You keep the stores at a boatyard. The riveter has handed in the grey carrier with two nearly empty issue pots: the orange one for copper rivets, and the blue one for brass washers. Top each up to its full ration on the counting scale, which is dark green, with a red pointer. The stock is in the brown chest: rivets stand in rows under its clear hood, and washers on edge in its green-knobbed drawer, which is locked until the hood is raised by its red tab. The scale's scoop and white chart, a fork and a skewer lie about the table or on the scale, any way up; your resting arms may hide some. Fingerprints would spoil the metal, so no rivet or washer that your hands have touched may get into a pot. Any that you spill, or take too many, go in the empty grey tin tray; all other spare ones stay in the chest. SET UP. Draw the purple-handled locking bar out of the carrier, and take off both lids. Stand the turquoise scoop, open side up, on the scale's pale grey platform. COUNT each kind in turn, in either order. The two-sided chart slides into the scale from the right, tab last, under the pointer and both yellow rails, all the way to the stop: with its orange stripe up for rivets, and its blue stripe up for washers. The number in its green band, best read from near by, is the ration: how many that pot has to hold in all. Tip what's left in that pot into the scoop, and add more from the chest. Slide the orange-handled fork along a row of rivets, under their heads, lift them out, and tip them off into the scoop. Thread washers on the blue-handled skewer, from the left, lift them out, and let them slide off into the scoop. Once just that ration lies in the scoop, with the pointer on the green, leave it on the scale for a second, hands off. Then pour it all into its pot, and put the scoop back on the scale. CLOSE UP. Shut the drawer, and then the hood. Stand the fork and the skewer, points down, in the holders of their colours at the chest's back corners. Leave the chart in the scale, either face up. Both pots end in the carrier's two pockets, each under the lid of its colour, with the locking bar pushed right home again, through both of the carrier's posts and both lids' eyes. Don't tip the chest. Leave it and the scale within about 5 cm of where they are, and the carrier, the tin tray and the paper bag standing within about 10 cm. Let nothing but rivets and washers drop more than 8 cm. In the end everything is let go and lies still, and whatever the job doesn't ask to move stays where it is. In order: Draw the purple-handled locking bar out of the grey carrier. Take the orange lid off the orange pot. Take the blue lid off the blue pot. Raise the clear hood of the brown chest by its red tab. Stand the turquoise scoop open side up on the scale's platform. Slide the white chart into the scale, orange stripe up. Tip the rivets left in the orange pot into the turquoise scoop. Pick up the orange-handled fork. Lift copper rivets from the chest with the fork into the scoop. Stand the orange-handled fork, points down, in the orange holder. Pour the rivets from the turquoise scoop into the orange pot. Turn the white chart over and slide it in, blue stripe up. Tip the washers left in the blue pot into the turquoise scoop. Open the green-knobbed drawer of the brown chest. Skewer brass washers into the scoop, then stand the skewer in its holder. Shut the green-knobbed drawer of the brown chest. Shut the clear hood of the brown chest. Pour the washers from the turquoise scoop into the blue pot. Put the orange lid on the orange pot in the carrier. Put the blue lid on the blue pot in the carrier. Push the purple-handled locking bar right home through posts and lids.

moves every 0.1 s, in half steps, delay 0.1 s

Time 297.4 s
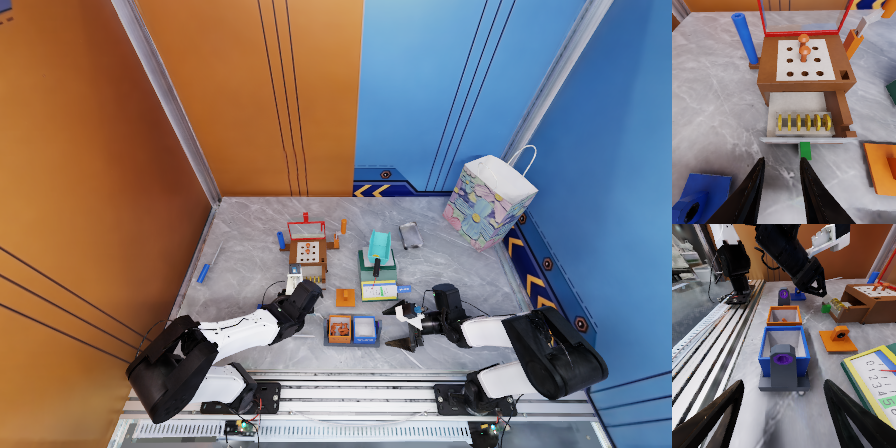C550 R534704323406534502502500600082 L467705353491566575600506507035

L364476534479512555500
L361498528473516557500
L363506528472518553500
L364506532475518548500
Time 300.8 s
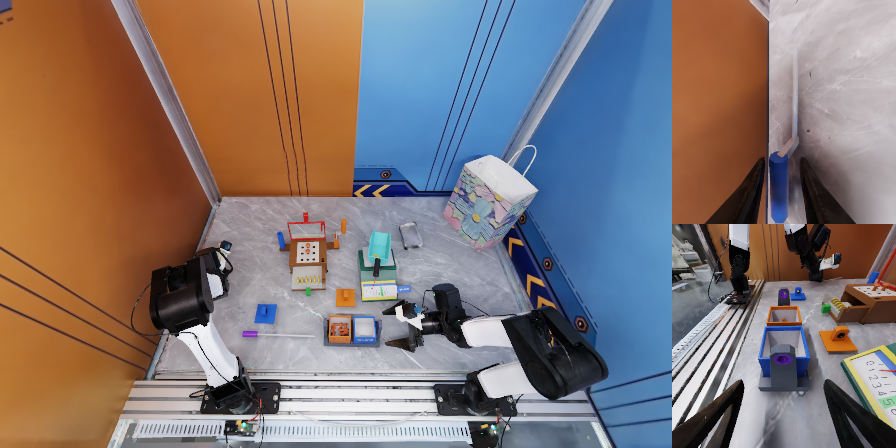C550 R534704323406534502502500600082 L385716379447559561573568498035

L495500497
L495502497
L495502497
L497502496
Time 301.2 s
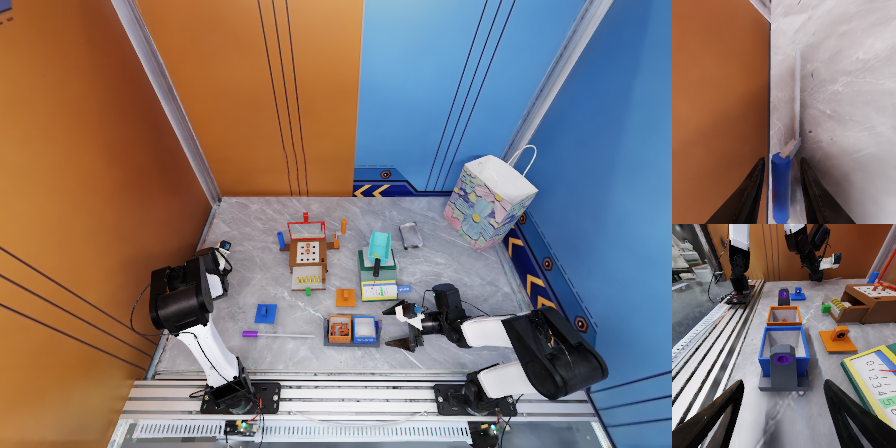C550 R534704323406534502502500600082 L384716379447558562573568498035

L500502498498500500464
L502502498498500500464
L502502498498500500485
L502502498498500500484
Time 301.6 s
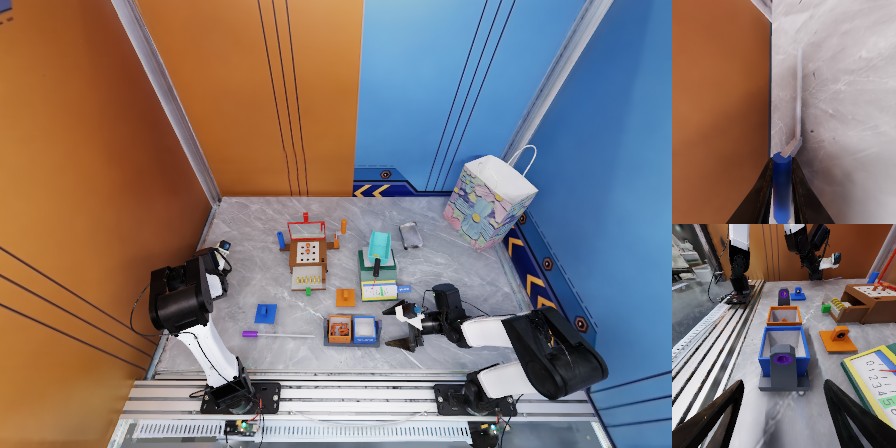C550 R534704323406534502502500600082 L384716379447558562573568498017

L502502498500500500484
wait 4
L510478500
L518454500
L530440496496508499490
L538428494494514499490
L556442487481536498490
L576464481467556497490
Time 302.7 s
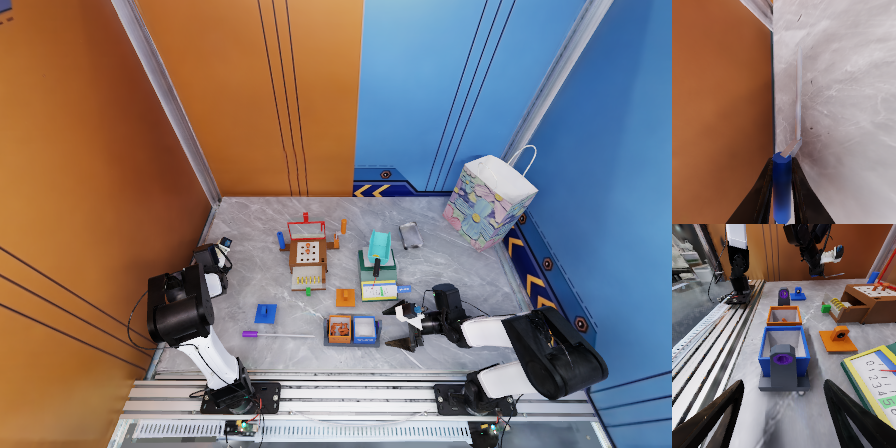C550 R534704323406534502502500600082 L388707378450560563573568493017

L591478476460578496490
L601484474458592494490
L602492471458600492490
L598496468460604492490
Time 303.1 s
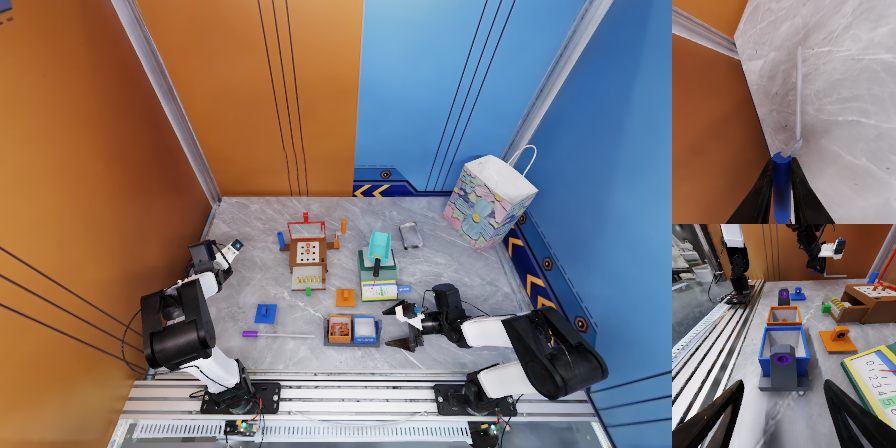C550 R534704323406534502502500600082 L399705375472571565565563458017

L600512458459606488490
L604522448458606486490
L614538446461606488490
L620550445461604488490
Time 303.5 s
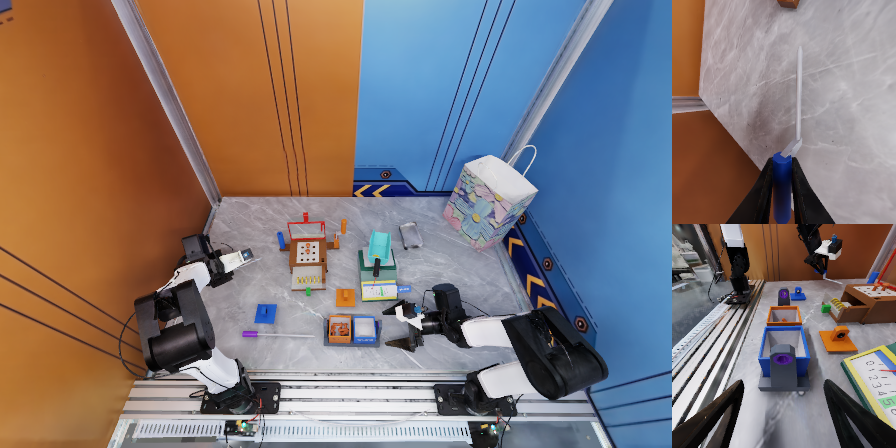C550 R534704323406534502502500600082 L409705372503583556537551422017

L611536453472576493490
L601512465485550497490
L567494476495526497490
L539492480497512496490
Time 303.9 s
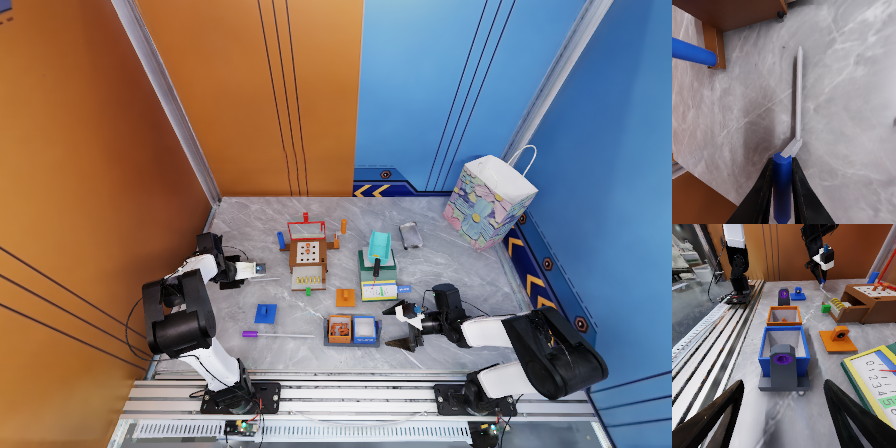C550 R534704323406534502502500600082 L423711369521589540506540409017

L518490480497506495490
L514490481497504495490
L514492481497502495490
L514492481497502495490
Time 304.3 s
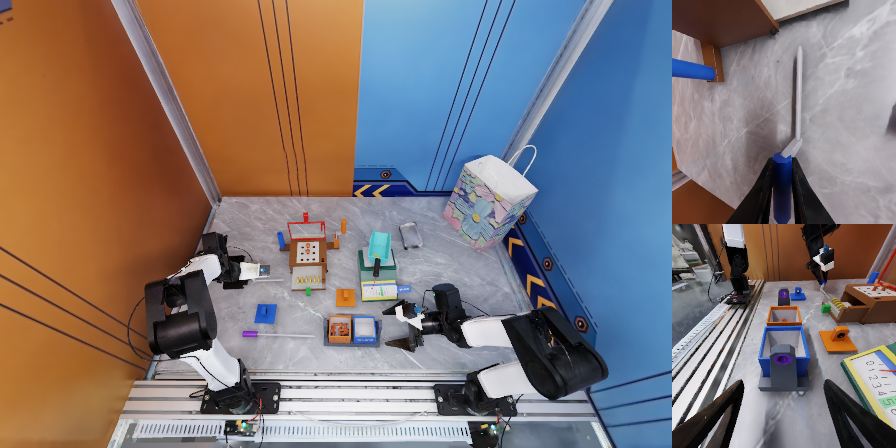C550 R534704323406534502502500600082 L425711368522589540503540408017

L513492483497502495490
L512496487497502495490
L509500492
L505502495
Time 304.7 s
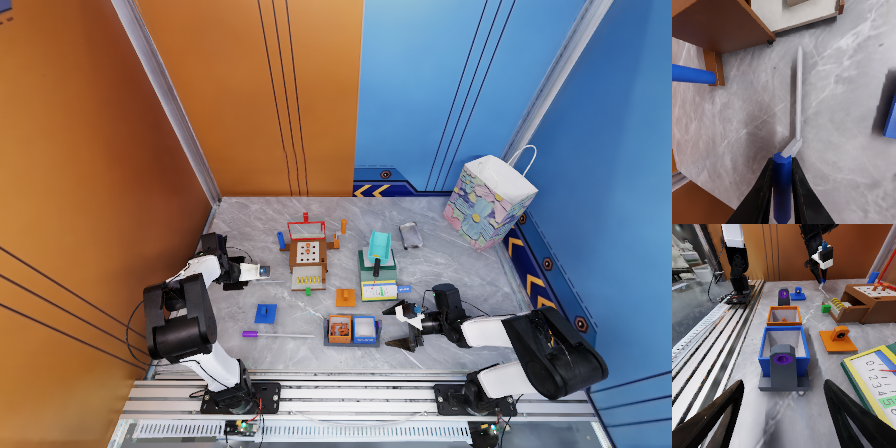C550 R534704323406534502502500600082 L426710367524589539504539408017

hold
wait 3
L511498504
L523498503
L529498504
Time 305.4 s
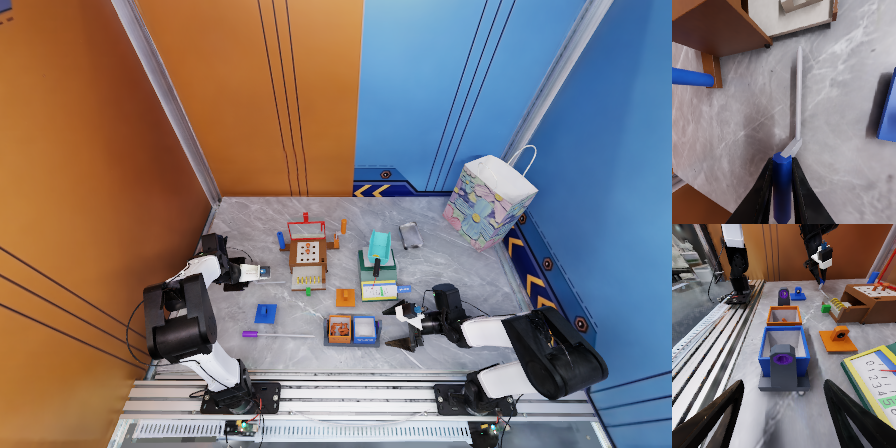C550 R534704323406534502502500600082 L427710366525589538503538408017

L534496505
L518496509
L502496510502494502490
L492498510501492504490
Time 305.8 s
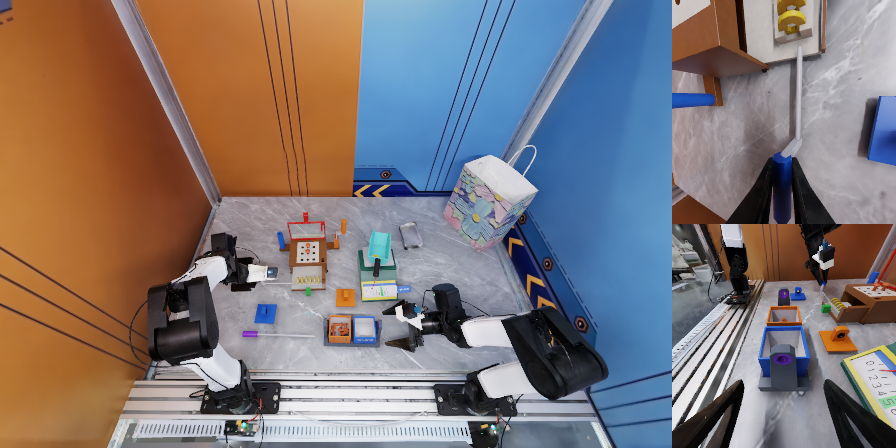C550 R534704323406534502502500600082 L433710365527589537501538407017

L489500508501494504490
L489500508501494504490
L489500508501494504490
L491500508501494504490
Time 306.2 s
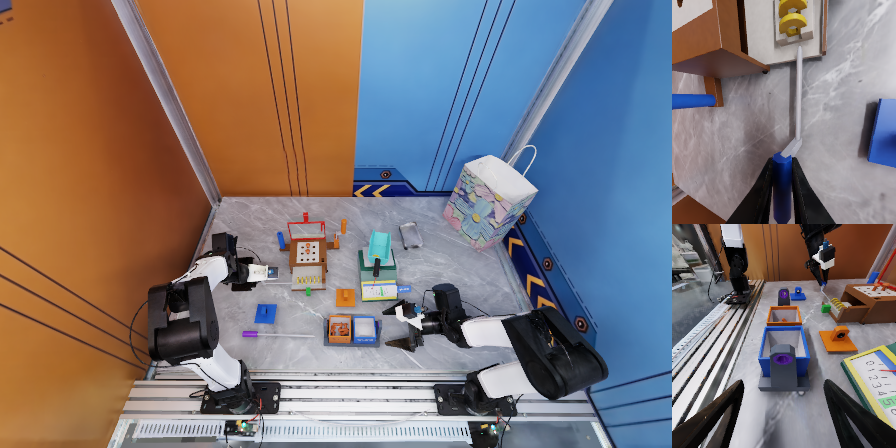C550 R534704323406534502502500600082 L434710365527589537502538407017

L491500508
L495498505
L497498505
hold
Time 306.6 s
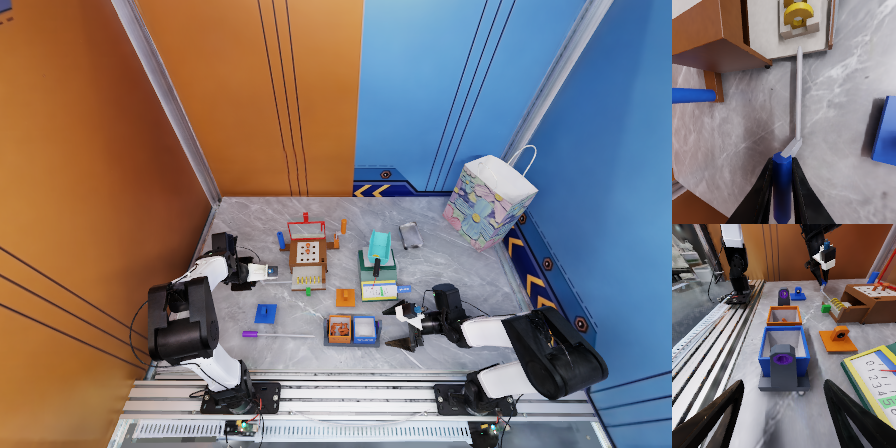C550 R534704323406534502502500600082 L432710366525589538503538408017

hold
hold
L501498504
hold
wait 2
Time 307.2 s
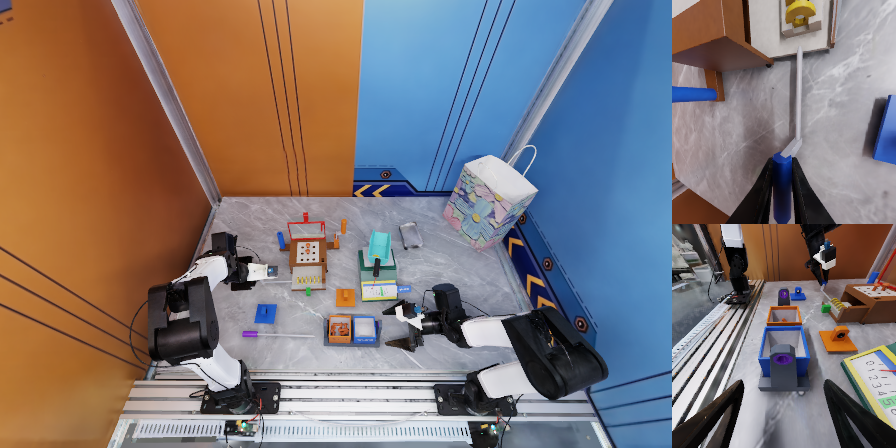C550 R534704323406534502502500600082 L432710366525589538503538408017

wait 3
L508502498
L514502499
L518502500
L522502498500500498490
L516504497
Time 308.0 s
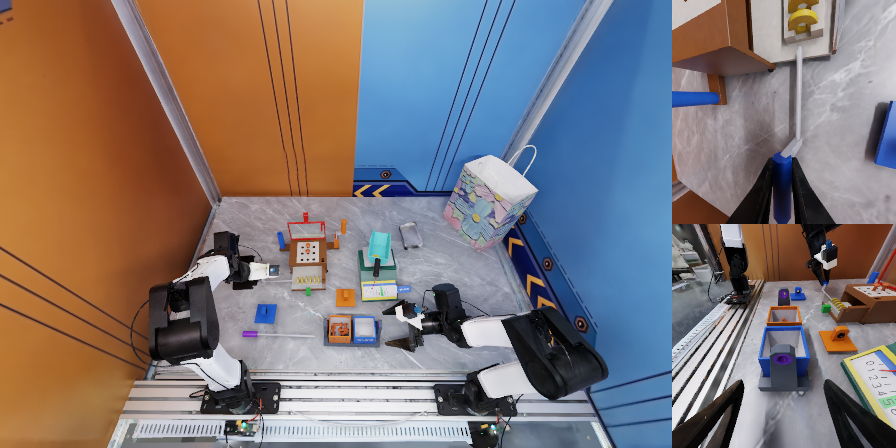C550 R534704323406534502502500600082 L434710367525589538503539408017

L507504494
L503504493
L502504491
L502506491
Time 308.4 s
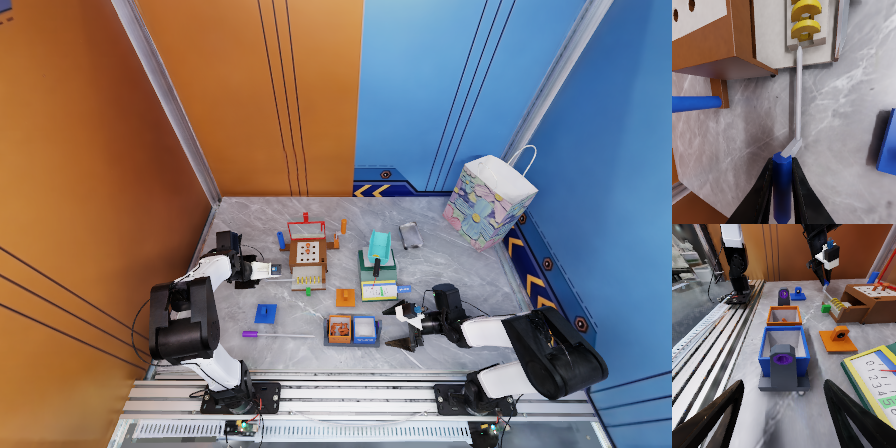C550 R534704323406534502502500600082 L435709368525589539504539408017

L502506491
L502506491
L502504491
L503502493
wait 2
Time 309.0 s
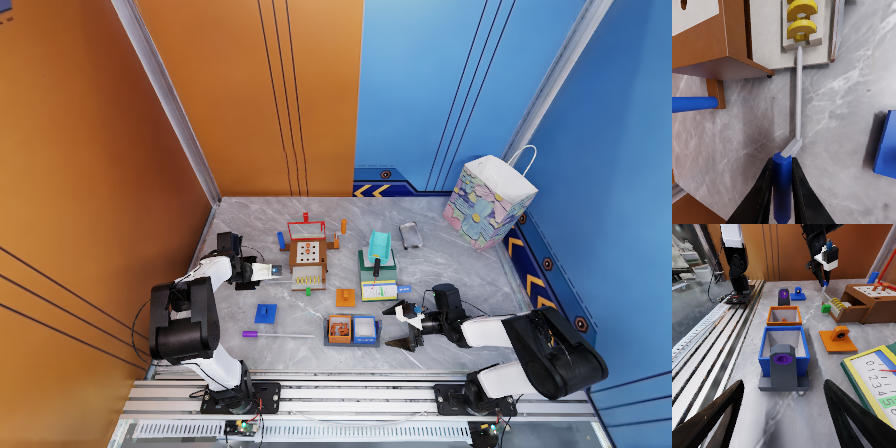C550 R534704323406534502502500600082 L436710367526589538504538408017

hold
hold
hold
hold
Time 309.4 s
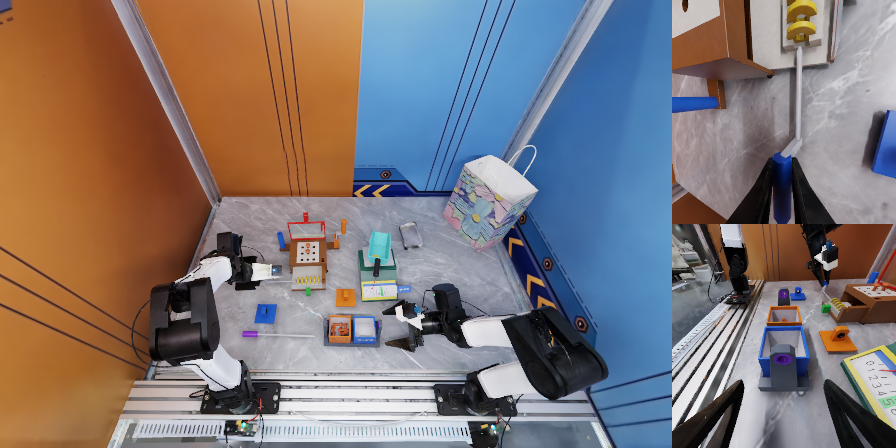C550 R534704323406534502502500600082 L436710367525589538504539408017

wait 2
L502500500
L506500499
L508500500
L511500502502500498490
L513500502
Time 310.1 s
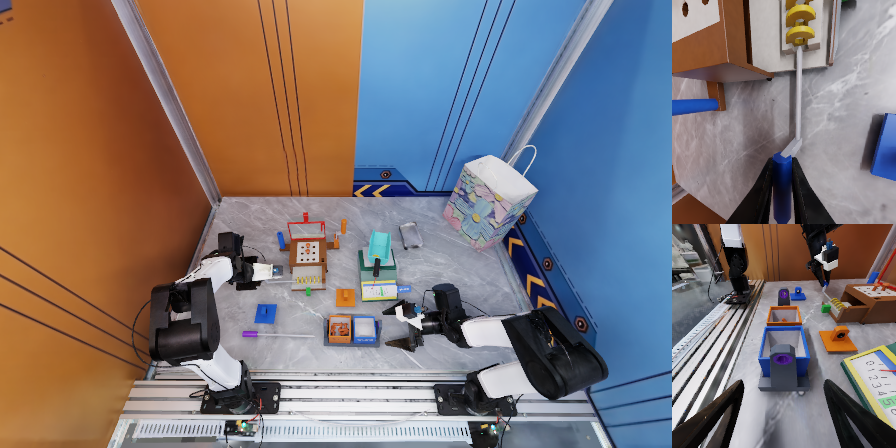C550 R534704323406534502502500600082 L437710366526589538503538408017

L515498503
L511496506
L516496507
L522498506
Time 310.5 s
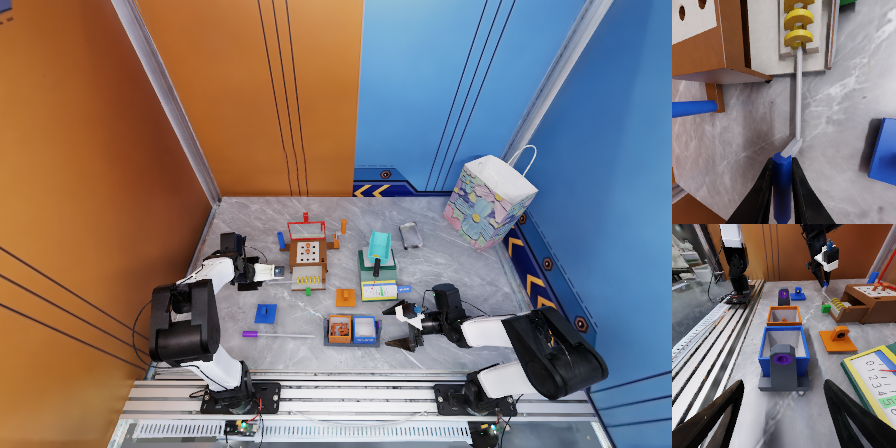C550 R534704323406534502502500600082 L437710366524589538504538408017

L524498505
L530500506501502494490
L536500505500504492490
L538502505500504492490
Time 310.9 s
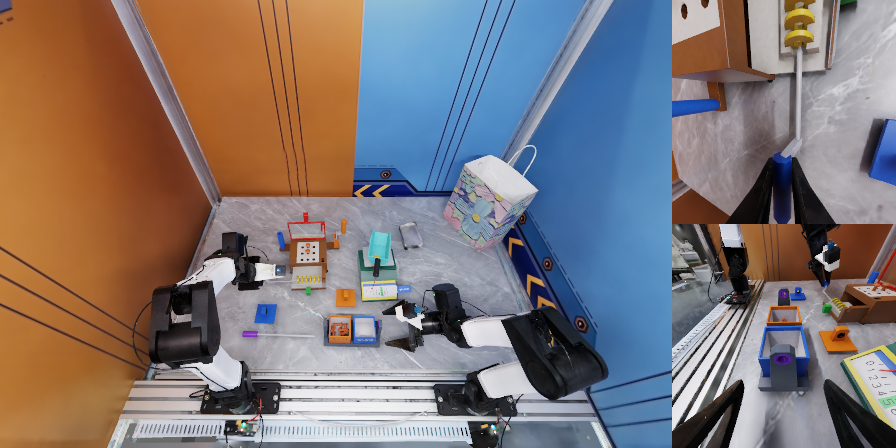C550 R534704323406534502502500600082 L437710367522589539505539408017

L500500500500500500490
L500500500500500500490
hold
hold
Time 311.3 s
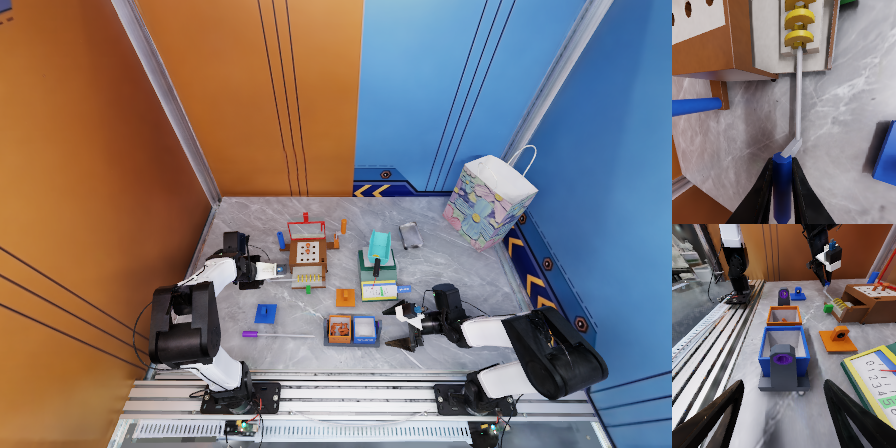C550 R534704323406534502502500600082 L437709367520589540505540408017

L495504497498506492490
L487508495497510486490
L491506496497510486490
L495508497496510489490
L506506501496510493490
L507504505499508494490
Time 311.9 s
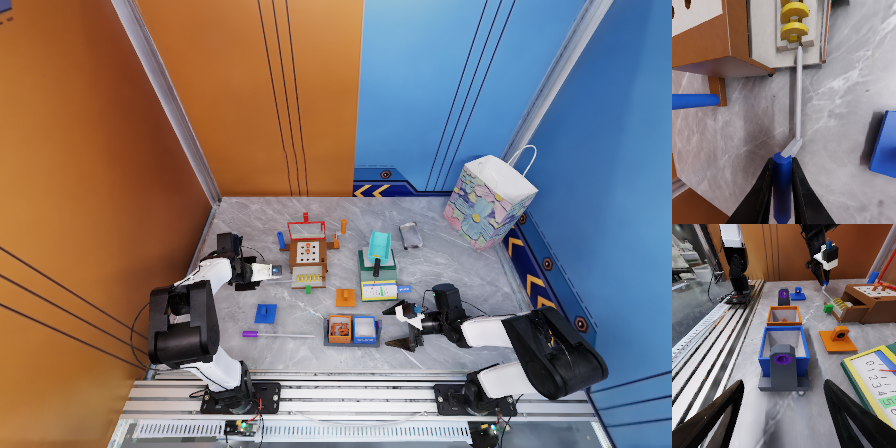C550 R534704323406534502502500600082 L436710366524589539505539408017

L504502507499506494490
L504502507499504496490
L504500507
L503498504
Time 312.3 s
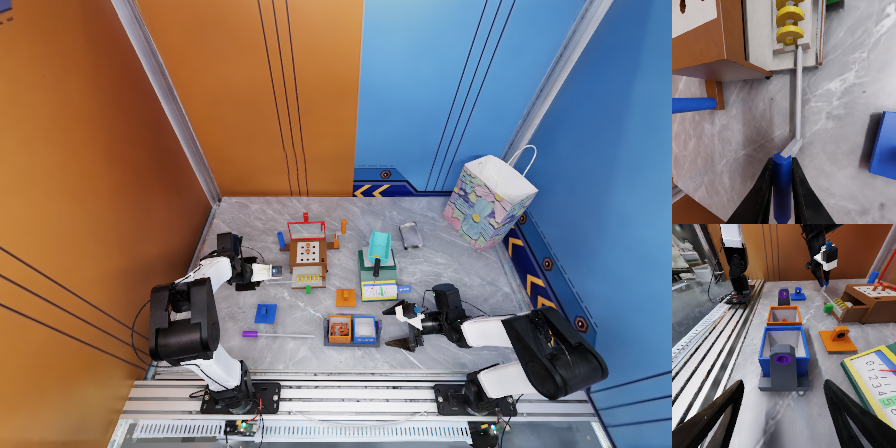C550 R534704323406534502502500600082 L436710366526589537504538407017

L503498504
hold
hold
hold
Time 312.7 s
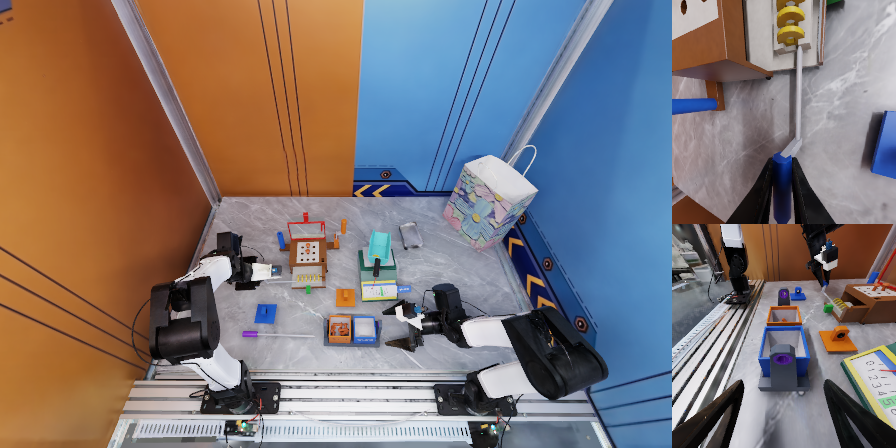C550 R534704323406534502502500600082 L436710366527589537503538407017

hold
L506498501
L513498502502502498490
L515498501
L515498501
L521498502
L527498503
L525498503
L531498502
L537498501
L539498500501502494490
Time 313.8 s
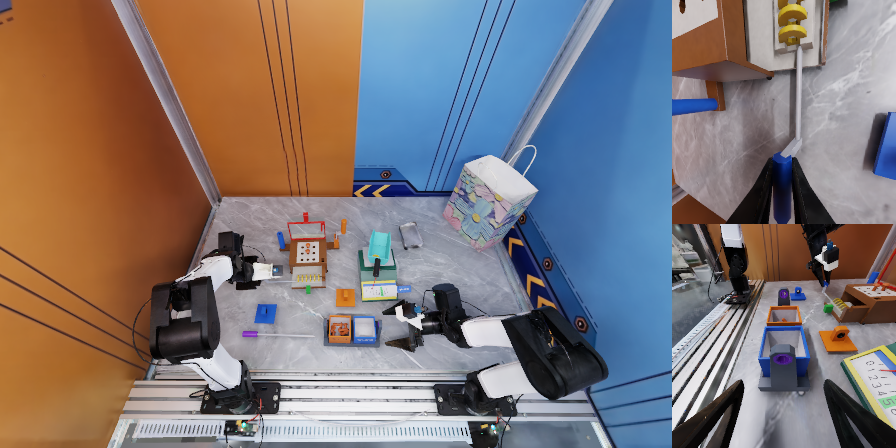C550 R534704323406534502502500600082 L437710367525589538502539408017

L534500495
L540498496499500494490
L500500500500500500490
L500500500
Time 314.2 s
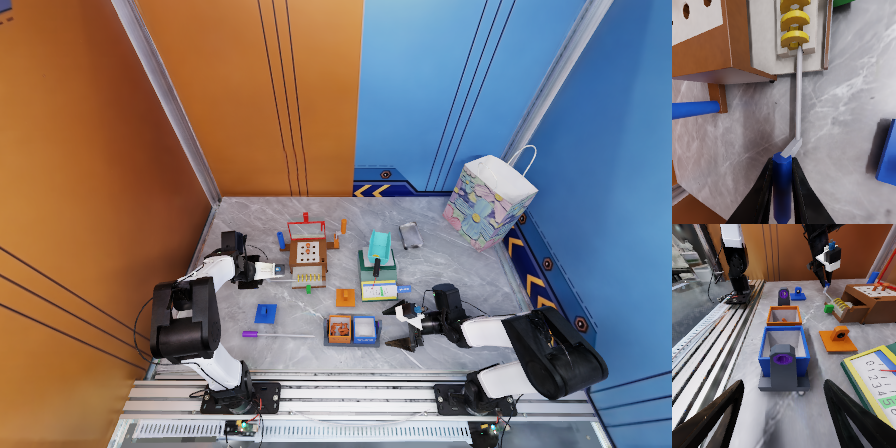C550 R534704323406534502502500600082 L437710368524589538504538408017

hold
L505500497
L505500497
L505500497
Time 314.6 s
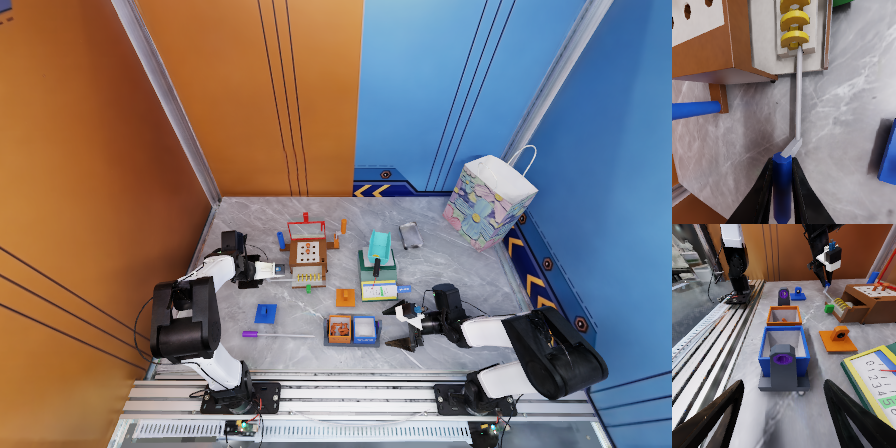C550 R534704323406534502502500600082 L437710368524589538503539408017

L498500492499500496490
L489500488498500492490
L491500487498500492490
L494502489
L496504491
L494504491
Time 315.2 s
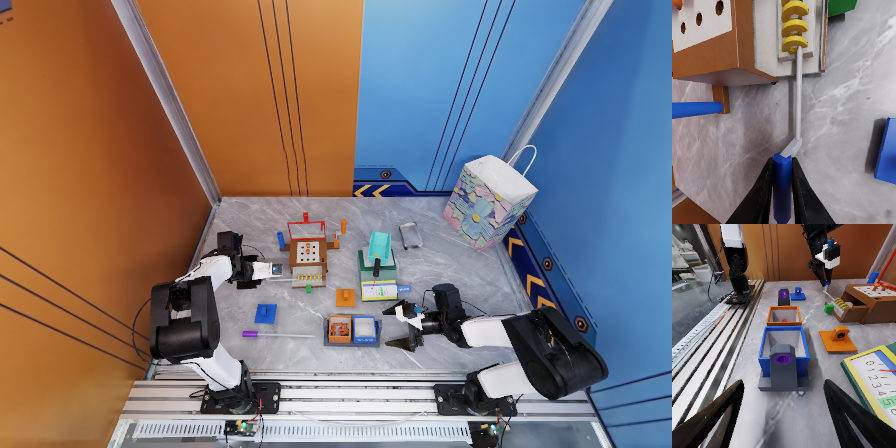C550 R534704323406534502502500600082 L437709367529588538504539408017

L494504491
L494504491
L494504493
L494504493
L494504493
L494504493
L494504493
L495504495
L495504497
L494504499
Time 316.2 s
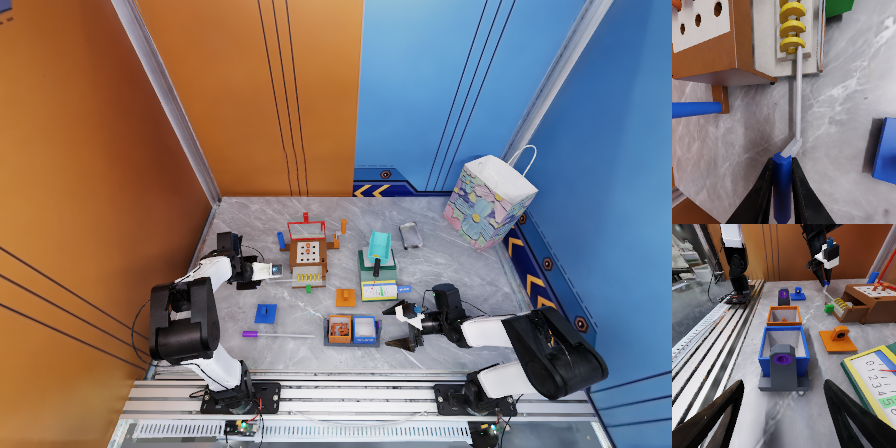C550 R534704323406534502502500600082 L437709367529588538504539408017

L494504499
L494502499
L496502499
L496502499
L496502499
L496502499
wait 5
L502502500
L510502500500502500490
L514502499
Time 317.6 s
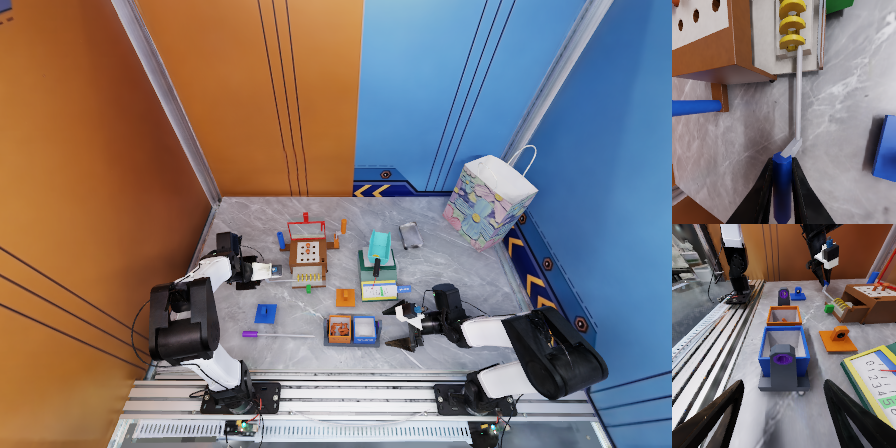C550 R534704323406534502502500600082 L437710367528588539504539408017

L516502499
L518502498
L522504500
L528504498498500498490
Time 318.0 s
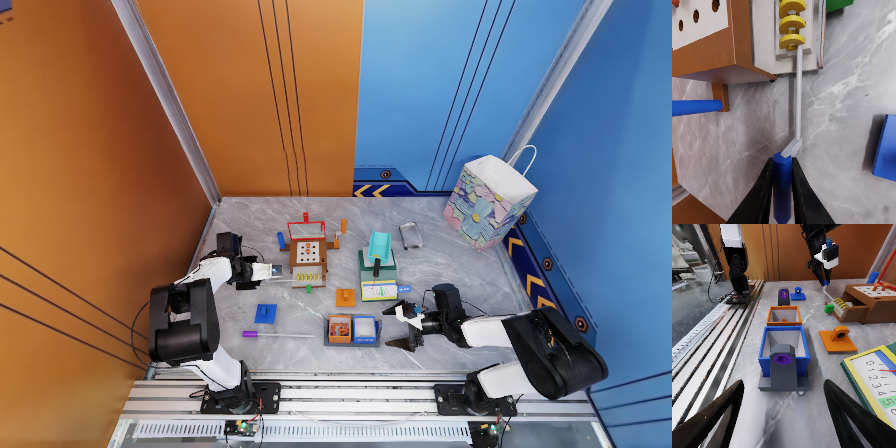C550 R534704323406534502502500600082 L437709367527588539504540408017

L532506498
L532508496495502495490
L536510497494502493490
L540510496494502493490
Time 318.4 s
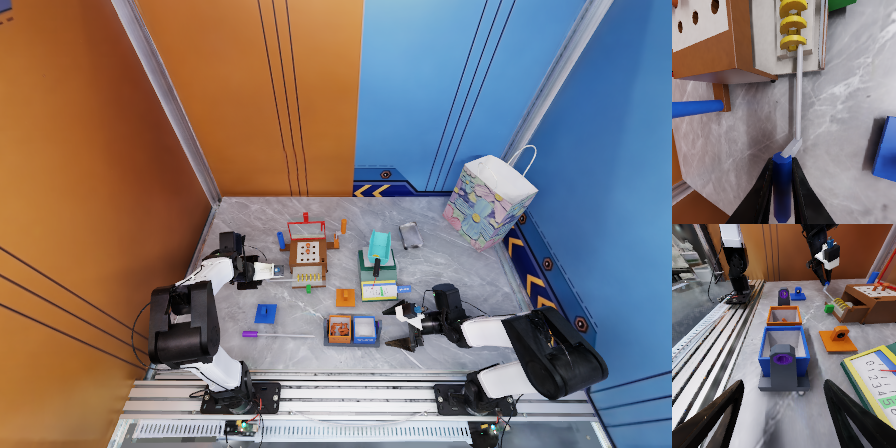C550 R534704323406534502502500600082 L437709367524589540503540408017

L542510496494502493490
L546510495496502491490
L500500500500500500490
L500500500500500500490
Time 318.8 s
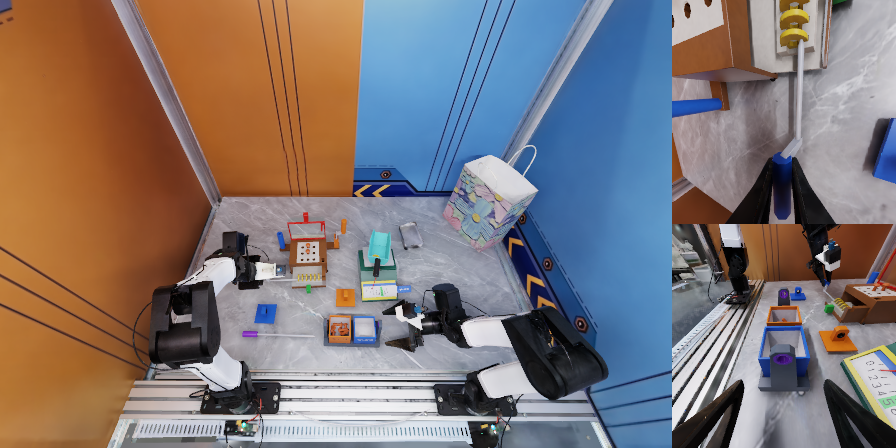C550 R534704323406534502502500600082 L437709367521589540504540408017

hold
L509498502
L502500502499504494490
L498502502498504490490
L495504503498506488490
L499504504499506484490
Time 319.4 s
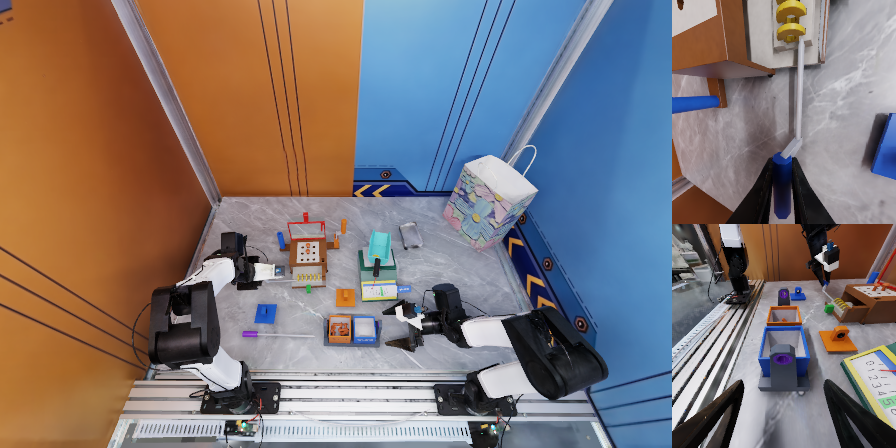C550 R534704323406534502502500600082 L435710366520590539503539408017

L509498513503506483490
L518490519505506483490
L523486522507506484490
L523486522507506484490
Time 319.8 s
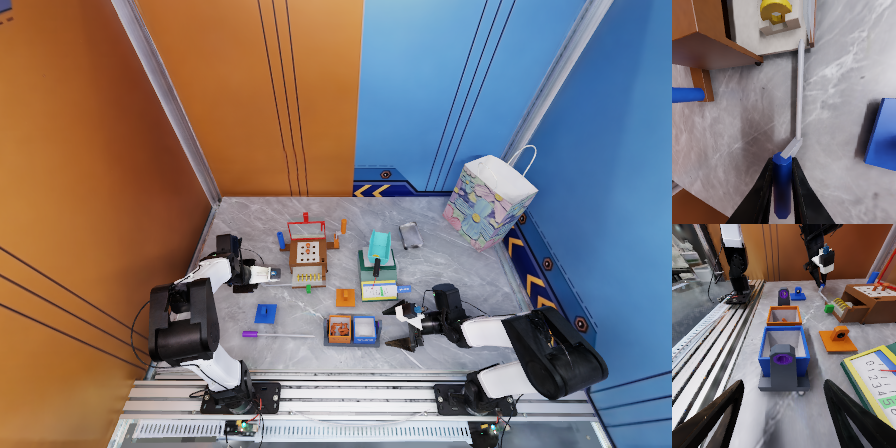C550 R534704323406534502502500600082 L433712364521591535503536407017

L521484524507504484490
L521484524507504484490
L518484521507502486490
L513486516506502491490
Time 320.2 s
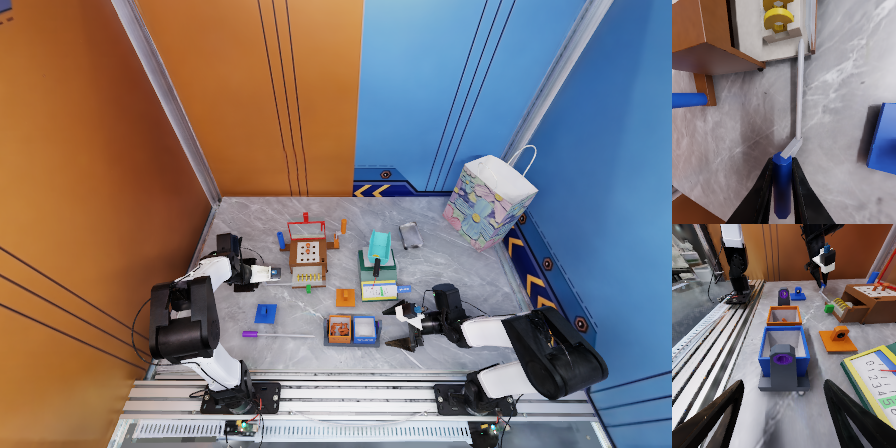C550 R534704323406534502502500600082 L434711365524590536503536407017

L510492510505500493490
L504494509
L501496506
L499498504
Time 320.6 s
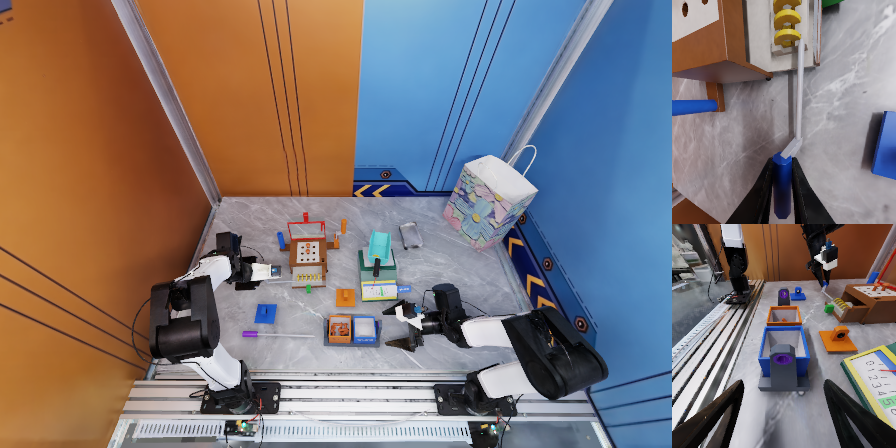C550 R534704323406534502502500600082 L436710367528588537503538407017

hold
hold
hold
hold
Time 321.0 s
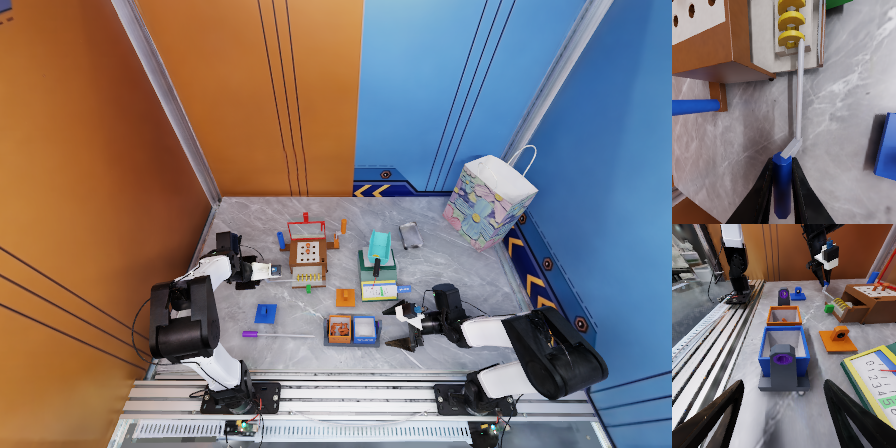C550 R534704323406534502502500600082 L436710367528588538504538408017

hold
R495472507504502497500 L481500498
R489444515505504495500 L465500497
R482396534512508489500 L451484498495496503490
R476366544513510483500 L450472496491496504490
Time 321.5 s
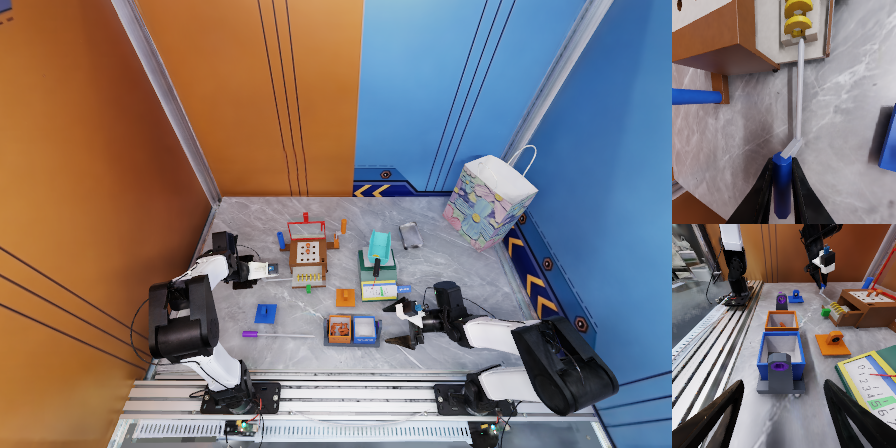C550 R533699325406534504503496600082 L432709368527588539507539408017

R476360544507514474500 L457492498491500508490
R479370537500518467500 L458526496492504512490
R467418531489516447460 L491540487493506514490
R455458529484514432460 L520530488497506517490
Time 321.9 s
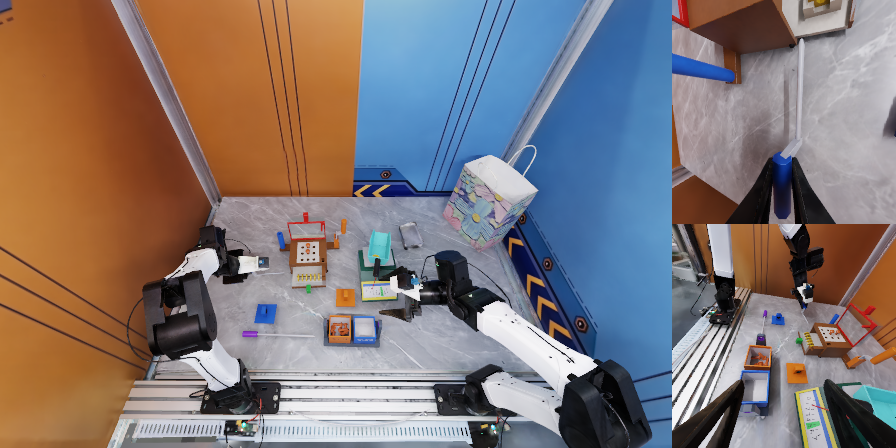C550 R526668335410541514506479598064 L425708370524589538508537408017

R437542543486506419460 L524512489501504514490
R436610556488502411473 L518504488500502512490
R443634560508492407483 L498496492502498508490
R445614562530480408500 L492496491502498508490
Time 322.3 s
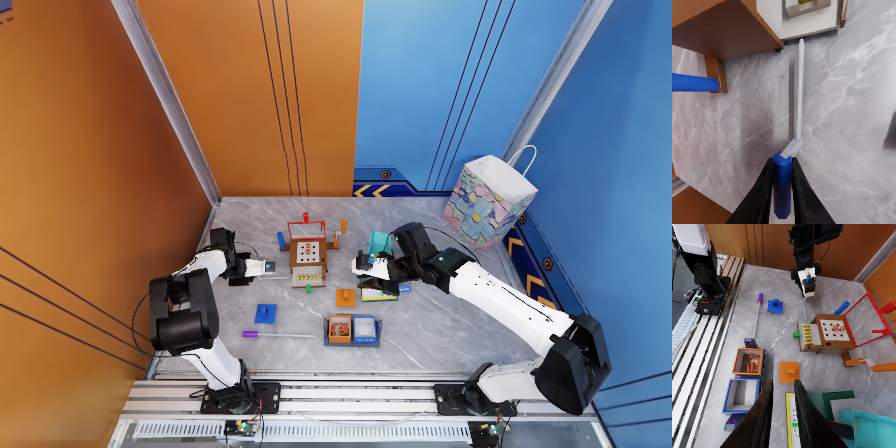C550 R510676343432573507496486599017 L429710370521590538504538408017

R445586552554468422500 L494498489501498506490
R444582546564462432500 L495498487501498506490
R464586532553468449500 L498498488
R475582527541476461500 L499500494
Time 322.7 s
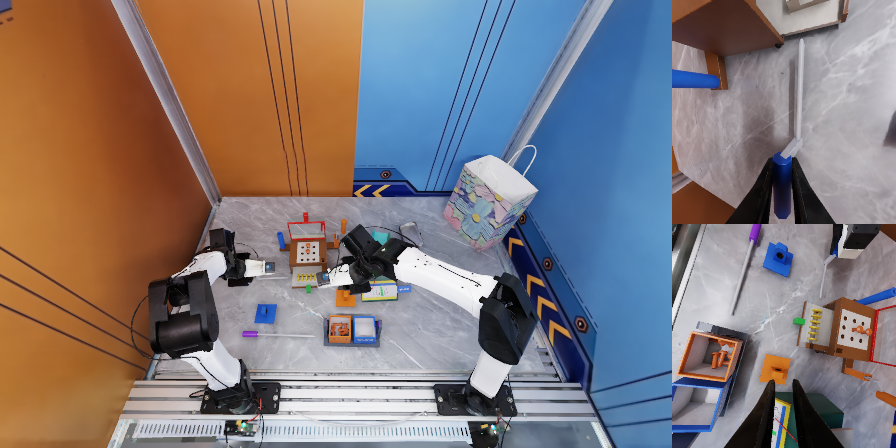C550 R500689347456588515472471592017 L428710369520590538504539408017

R477566529534482475500 L500500498
R471558528531484482500
R472552524525486485500
R472548514520488488500
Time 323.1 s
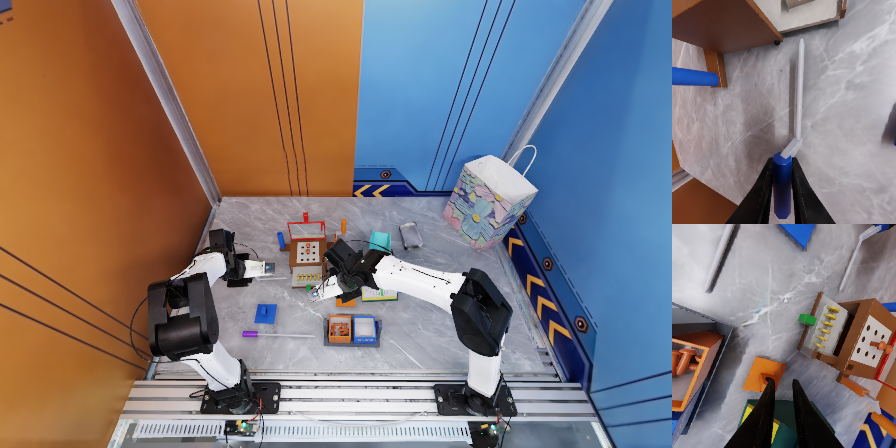C550 R496700350467591523459464583017 L428710369518590539504539408017

R478538511516490491500
R480530512517492493500
R485522509513494495500
R491516506509496496500
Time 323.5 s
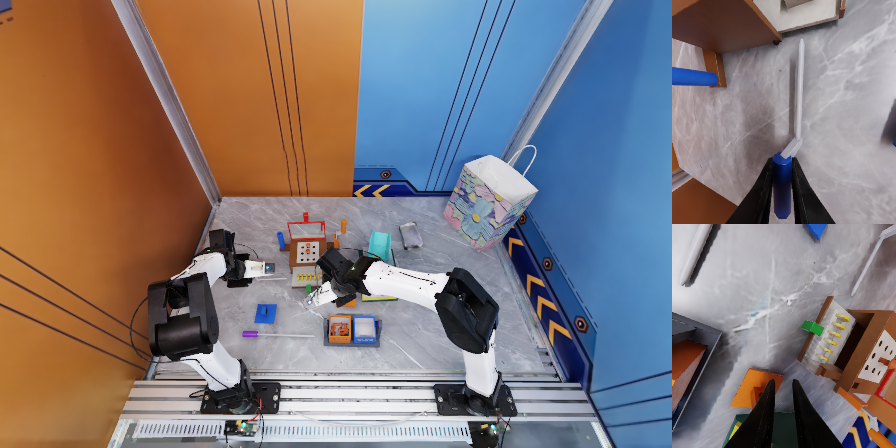C550 R493705351469591528453460579017 L428710369518590539504539408017

R495512503505498497500
R498512500
R500514500
R500514500
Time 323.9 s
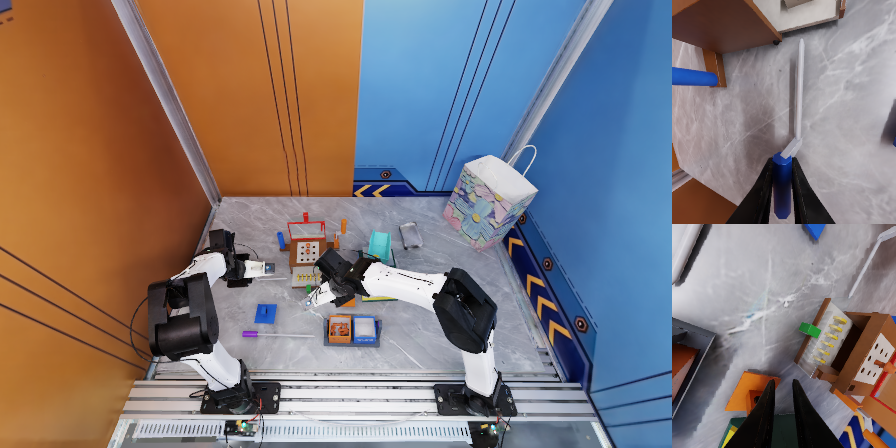C550 R492706352469590530452458577017 L428710369518590539504539408017

R500512498
R502510498
R502506498
hold
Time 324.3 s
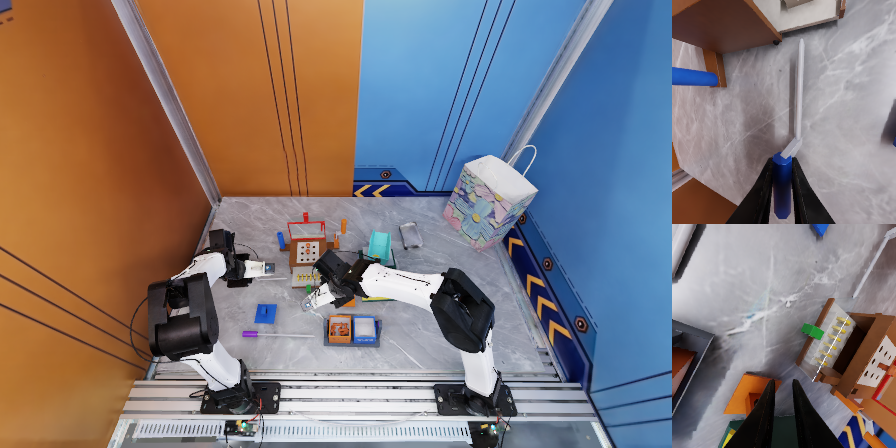C550 R492707352470590530451458577017 L428710369518590539504539408017

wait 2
L510500500
L518500500
L525500501
L527500503
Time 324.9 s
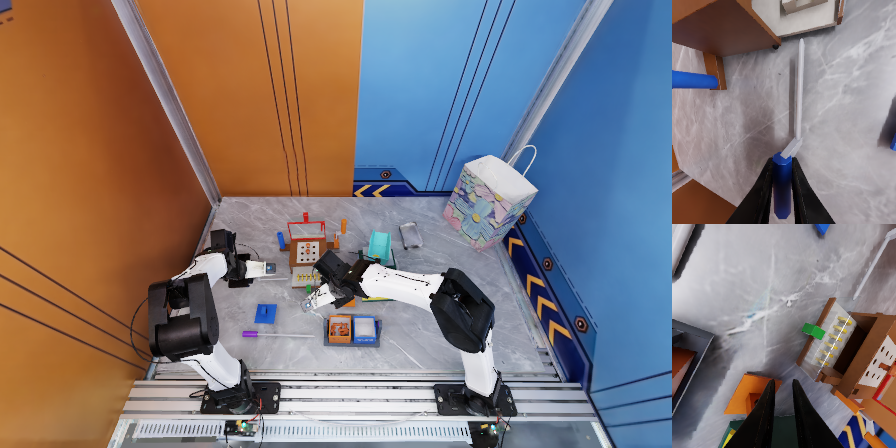C550 R492707352470591530451458577017 L429710369519590538504538408017

L515500503
L505502503
L496500503
L495500503
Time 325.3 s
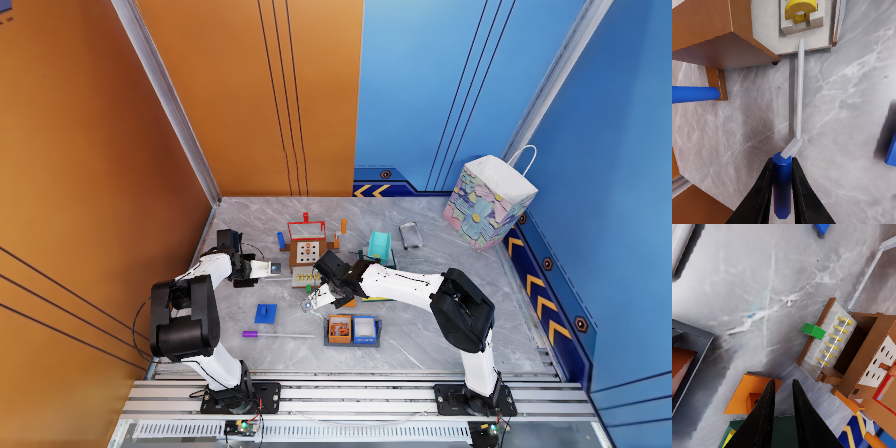C550 R492707352470591530451458577017 L433710369520590538504538408017

L495500503
L496500503
L496500503
hold
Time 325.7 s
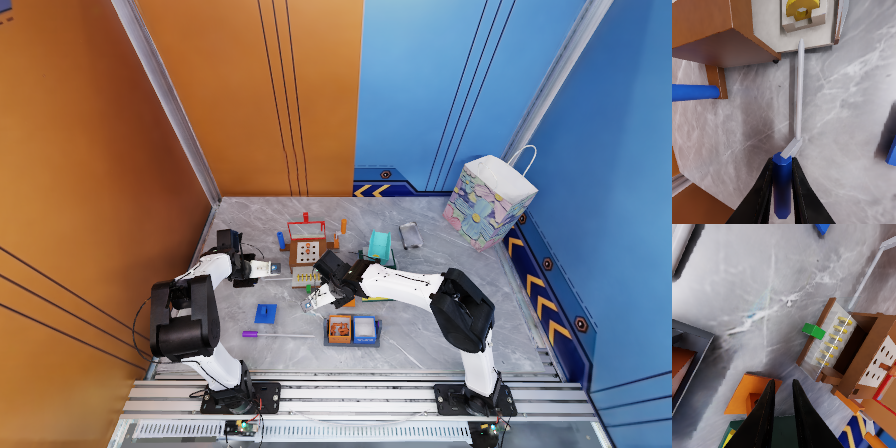C550 R492707352470591530451458577017 L432710369519590538504538408017

hold
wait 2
L508500500
L516500501
L522500500
